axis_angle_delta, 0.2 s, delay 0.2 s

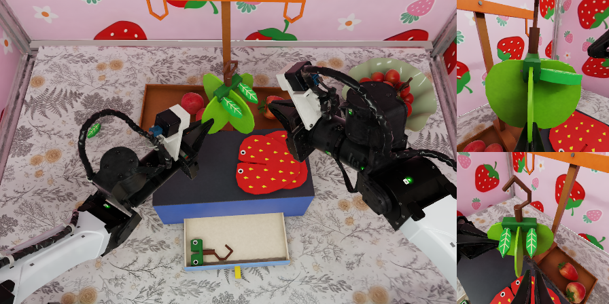R 343 -80 324, 66 65 -38, 71 -70 4, 6. L 352 41 254, 71 -70 2, -70 -71 0, 3. Camera 5 -6 867, 43 1 -90, 0 -100 -1

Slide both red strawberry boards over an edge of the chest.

right position: -0.7 -0.4 -2.0; rotation: -0.38 0.89 0.26 3.3; gripper: 0.5
left position: 2.2 3.6 -0.7; rotation: -0.20 0.15 0.97 15.8; gripper: 0.0
